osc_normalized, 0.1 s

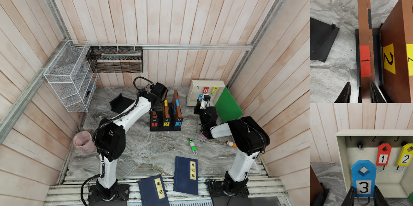R 481 -238 154, 99 -6 -8, -6 -100 1, 29. L 427 75 171, 51 -1 -86, -3 -100 -1, 29. Camera -106 90 878, 62 -3 -78, -4 -100 1

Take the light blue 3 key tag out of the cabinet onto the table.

[-0.055, -0.008, -0.011, 0.018, 0.070, -0.014, 1.00, -0.066, 0.055, 0.029, -0.008, -0.022, -0.058, 0.41]
